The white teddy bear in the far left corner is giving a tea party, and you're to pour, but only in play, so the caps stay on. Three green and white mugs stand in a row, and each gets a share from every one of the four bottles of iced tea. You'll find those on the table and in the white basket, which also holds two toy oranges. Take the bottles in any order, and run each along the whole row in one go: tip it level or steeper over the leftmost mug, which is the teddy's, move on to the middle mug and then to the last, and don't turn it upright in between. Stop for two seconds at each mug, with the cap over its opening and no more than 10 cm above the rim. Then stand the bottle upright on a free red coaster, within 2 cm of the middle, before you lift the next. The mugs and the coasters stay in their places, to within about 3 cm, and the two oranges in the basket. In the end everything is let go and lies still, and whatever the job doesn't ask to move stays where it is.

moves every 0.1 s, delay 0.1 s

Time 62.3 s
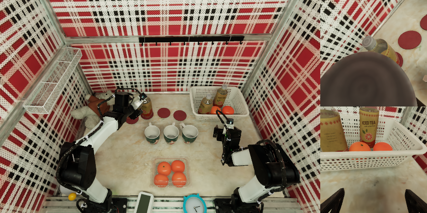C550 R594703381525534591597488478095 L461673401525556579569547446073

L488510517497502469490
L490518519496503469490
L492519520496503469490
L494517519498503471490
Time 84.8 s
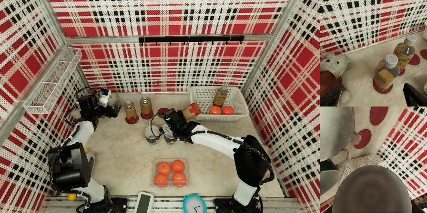C550 R526683383515555582455430555070 L433671400537542583591500459094

R505500500
R504500501
R503499501
R501498501
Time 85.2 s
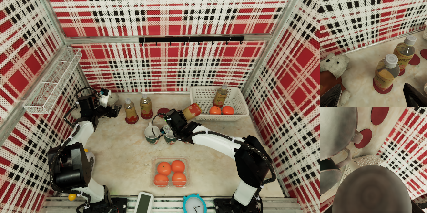C550 R528683383515555582454430555070 L433671400537542583591500459094

hold
hold
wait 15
R509500500500500499490
R518499501
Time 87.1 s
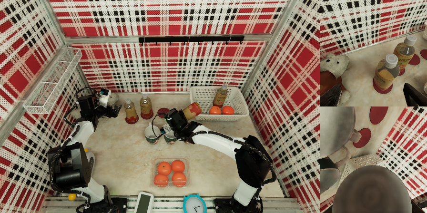C550 R528683383514555582454430555070 L433671400537542583591500459094

R530497501
R536493503
R536493504
R531494505
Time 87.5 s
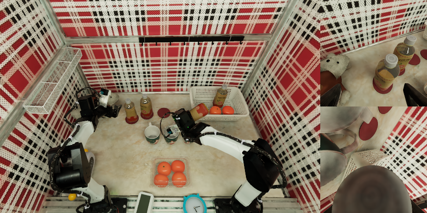C550 R541682383517556581455431557070 L433671400537542583591500459094

R520496505501497500490
R514499505501497500490
R510499504501496500490
R510500503501497501490
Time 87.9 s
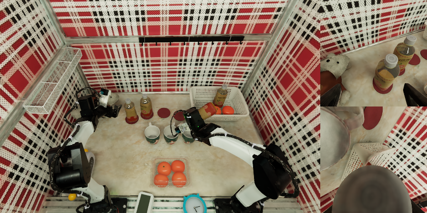C550 R548682383517556581455431557070 L433671400537542583591500459094

R509498504502497501490
R505497504502498501490
R503497504502498501490
R503498504502498501490
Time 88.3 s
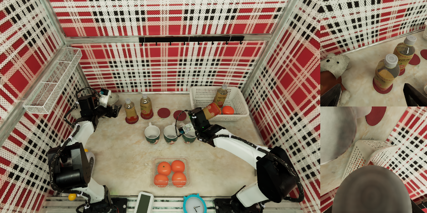C550 R553683383517556581454432557070 L433671400537542583591500459094

R505498504
R506498504
R503497505
R499497505502498501490
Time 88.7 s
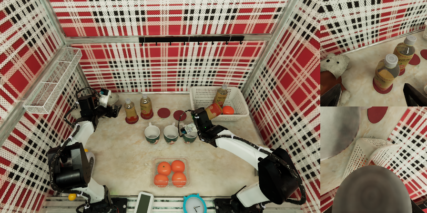C550 R556683383517556581454432557070 L433671400537542583591500459094

R497497504502498501490
R496497504
R497497503
R497497503
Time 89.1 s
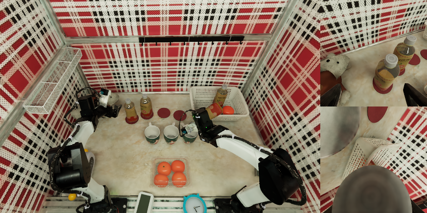C550 R556683383516556581454431556070 L433671400537542583591500459094

R497498503
R498499502
hold
hold
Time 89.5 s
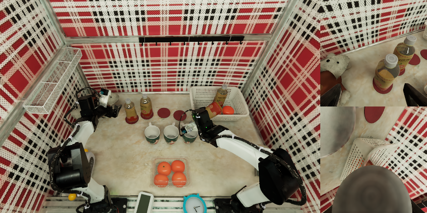C550 R555682384515554583454430555070 L433671400537542583591500459094

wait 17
R493496505499500504490
R486491509499500508490
R476484515499499515490
R469477520499499520490
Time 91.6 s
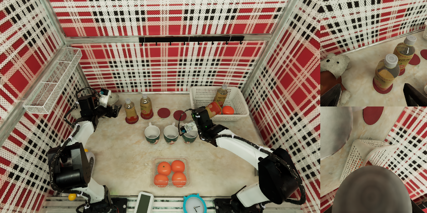C550 R552681386512555582457428555070 L433671400537542583591500459094

R464475520497499523490
R463477519496499524490
R463481517494499525490
R463484516493499525490
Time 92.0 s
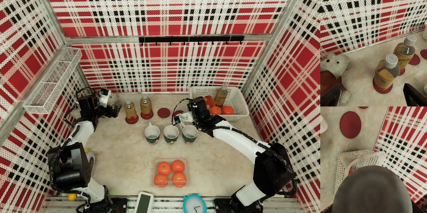C550 R542671393499556583473420554070 L433671400537542583591500459094

R462485516492499526490
R461485517492500527490
R461486518491500528490
R462488518490500528490
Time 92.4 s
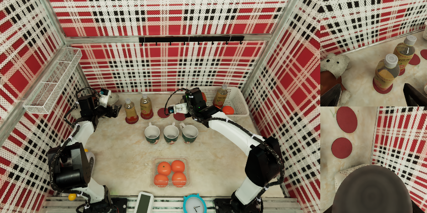C550 R531666399484558580492419558070 L433671400537542583591500459094

R464492518489500529490
R465495517488500529490
R467500517488500529490
R467502517487500529490
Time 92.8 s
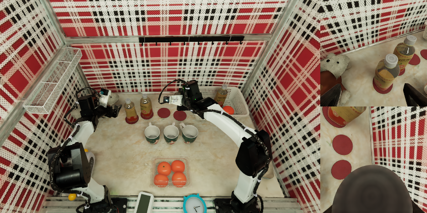C550 R523664405472559576511424564070 L433671400537542583591500459094

R468504517487500529490
R468503518487500529490
R470504518487500529490
R470504518487499529490
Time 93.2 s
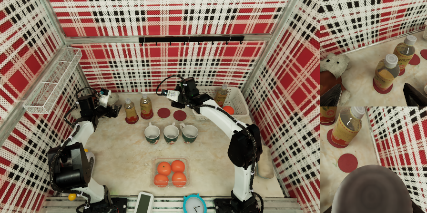C550 R515669411458560568532439573070 L433671400537542583591500459094

R470504519487499530490
R470503520488499530490
R470503520488499531490
R471503519488499531490
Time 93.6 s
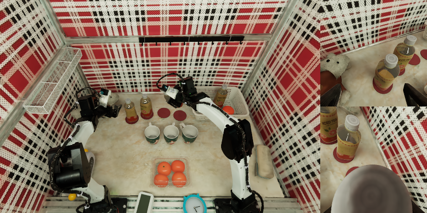C550 R510675417446558561546459579070 L433671400537542583591500459094

R471503519488499530490
R472504519488498530490
R475505517490498527490
R478507515491498525490
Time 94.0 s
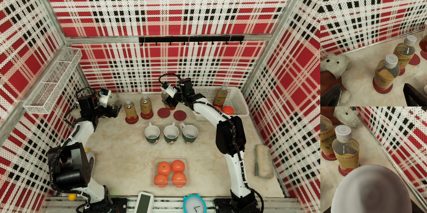C550 R504682423435552556555482581070 L433671400537542583591500459094

R482511512493498521490
R484513511495498518490
R486506507497498513490
R489506504499497510490
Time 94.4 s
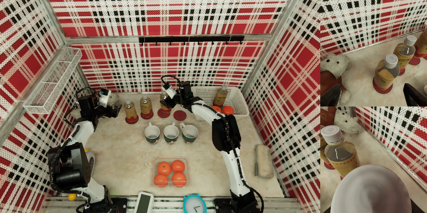C550 R502689426430547554559496581070 L433671400537542583591500459094

R491508502499497508490
R492507501500497506490
R493508500499497505490
R494508498498497504490
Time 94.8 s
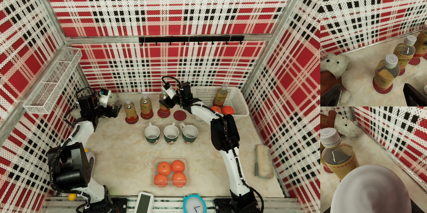C550 R501690427429544554559497581070 L433671400537542583591500459094

R494506498498497504490
R494505498498497504490
R494504498499497504490
R495510498499497503490
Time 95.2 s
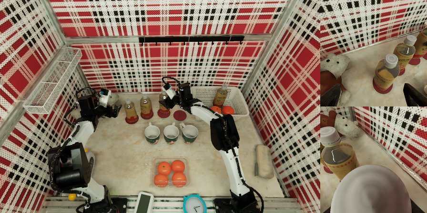C550 R501690427428543554559498581070 L433671400537542583591500459094

R496514499
R498513499
R499512500
R499509500
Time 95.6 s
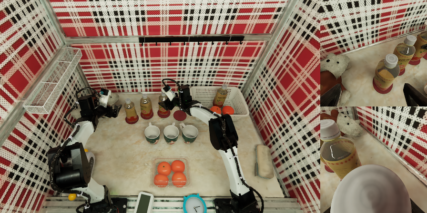C550 R500695427426543552557500582070 L433671400537542583591500459094

R499507501
R499506500
R499508500
R500509500
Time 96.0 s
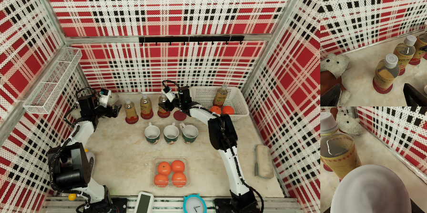C550 R500697427426542552557499582070 L433671400537542583591500459094

R499507500
R500507500
R499507499
R500507499
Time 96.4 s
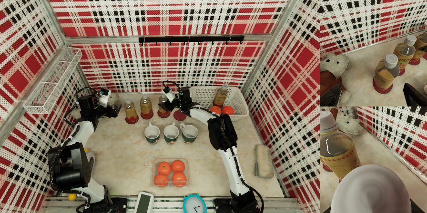C550 R500697427425541552557499582070 L433671400537542583591500459094

R500507499
R500507499
R500507499
R500507499
R500507499
R500507499
R500506499
R500507499
R500506499
R500506499
R500506499
R500506499
R501506499
R501506499
R501506499
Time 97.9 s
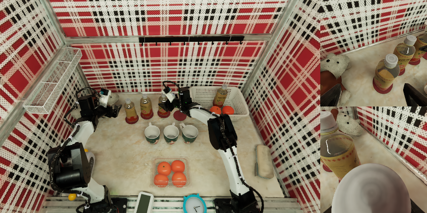C550 R500697427425541552557499582070 L433671400537542583591500459094

R501505499
R501505499
R501505499
R501505499
R501505499
R501505499
R501505499
R501505500498501499525
R501505499498501499525
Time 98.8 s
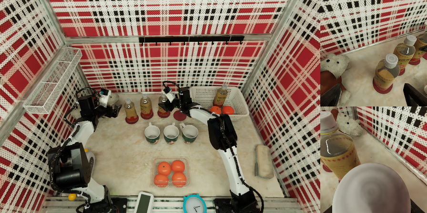C550 R500697427425540552557499582071 L433671400537542583591500459094

R501504499498500499522
R500492500
R500492499
R499492499
